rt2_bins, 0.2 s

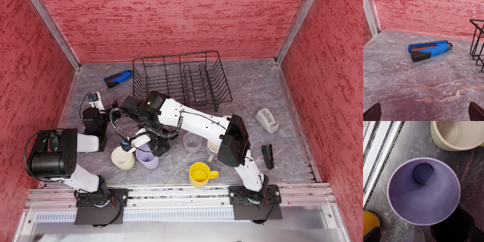R 162 87 164, -8 15 -99, 87 50 0, 94. L 391 325 103, 95 8 -30, 11 -99 8, 94. Camera -159 -29 889, 50 1 -87, -2 -100 -2

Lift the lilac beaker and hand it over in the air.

0 128 131 118 132 126 128 0 128 128 128 128 128 128 0
